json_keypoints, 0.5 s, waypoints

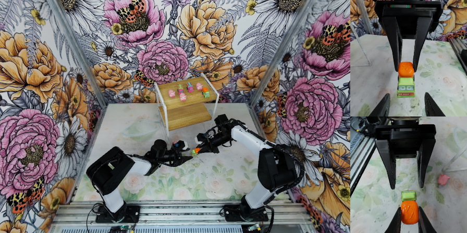R 272 -96 146, -13 75 -64, 99 17 0, 24. L 258 -41 130, 22 -95 -23, -97 -23 0, 44. Camera -126 42 893, 64 -1 -77, -1 -100 1
{"right": {"points": [287.5, -186.4, 223.5, 250.5, -99.6, 146.1, 294.0, -92.2, 146.3]}, "left": {"points": [231.7, 72.5, 157.5, 227.5, -48.6, 130.3, 289.4, -34.0, 130.1]}}

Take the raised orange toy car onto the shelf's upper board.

{"right": {"points": [287.5, -186.4, 223.5, 253.0, -99.2, 146.1, 291.4, -92.6, 146.3]}, "left": {"points": [235.3, 56.2, 159.0, 234.7, -65.3, 133.6, 296.3, -49.0, 133.9]}}
